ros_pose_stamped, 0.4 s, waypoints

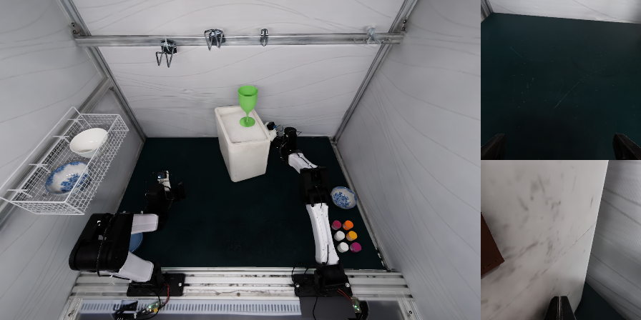R 668 -108 111, 57 81 -13, 81 -58 0, 0. L 390 316 70, 89 7 -44, 10 -99 4, 89. Camera -76 -16 851, 62 1 -79, 0 -100 -1
right_pose: {position: {x: 0.6681, y: -0.1077, z: 0.1109}, orientation: {x: -0.669, y: -0.345, z: -0.585, w: 0.302}}
right_gripper: {position: 0.0000}
left_pose: {position: {x: 0.3905, y: 0.3160, z: 0.0697}, orientation: {x: -0.848, y: -0.051, z: -0.527, w: 0.009}}
left_gripper: {position: 0.0892}

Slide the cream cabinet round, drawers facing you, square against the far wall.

right_pose: {position: {x: 0.6461, y: -0.0599, z: 0.1046}, orientation: {x: -0.648, y: -0.388, z: -0.559, w: 0.343}}
